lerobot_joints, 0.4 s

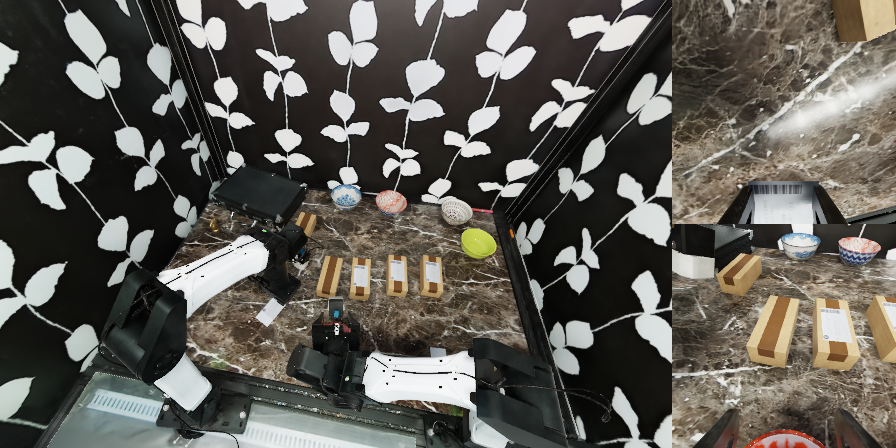R joints 80 100 55 -15 60 55, 209 19 111, 90 7 -43, 9 -100 2, 60. L joints -27 95 70 -64 0 3, 263 169 87, 1 0 -100, -51 -86 0, 40. Camera -61 19 797, 64 2 -77, 7 -100 3
{"right_j1.pos": 80.4, "right_j2.pos": 99.8, "right_j3.pos": 54.6, "right_j4.pos": -14.7, "right_j5.pos": 60.5, "right_j6.pos": 55.1, "right_grip.pos": 66, "left_j1.pos": -27.5, "left_j2.pos": 95.4, "left_j3.pos": 70.1, "left_j4.pos": -63.7, "left_j5.pos": -0.5, "left_j6.pos": 3.1, "left_grip.pos": 43}

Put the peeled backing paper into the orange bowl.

{"right_j1.pos": 80.4, "right_j2.pos": 99.8, "right_j3.pos": 54.6, "right_j4.pos": -14.7, "right_j5.pos": 60.5, "right_j6.pos": 55.1, "right_grip.pos": 66, "left_j1.pos": -33.1, "left_j2.pos": 105.3, "left_j3.pos": 85.5, "left_j4.pos": -70.2, "left_j5.pos": -0.6, "left_j6.pos": -15.0, "left_grip.pos": 30}
